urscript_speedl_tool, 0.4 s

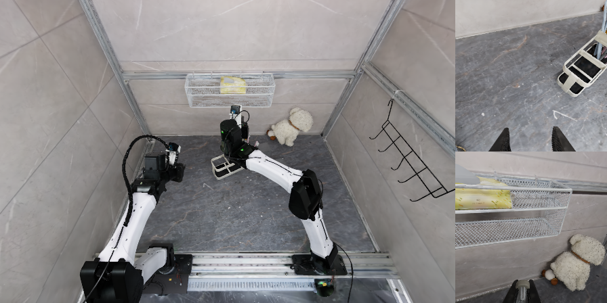R 58 524 636, 33 2 94, 94 -8 -33, 9. L -212 646 470, 20 60 78, 97 1 -26, 33. Camera 877, 0 76 65, 100 1 0

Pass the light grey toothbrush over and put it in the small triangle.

speedl(in_tool([-0.026, -0.011, 0.007, 0.00, 0.00, 0.00]), a=5) # right
rq_move(255) # right
speedl(in_tool([0.001, 0.000, -0.001, 0.01, 0.00, 0.00]), a=5) # left
rq_move(163) # left
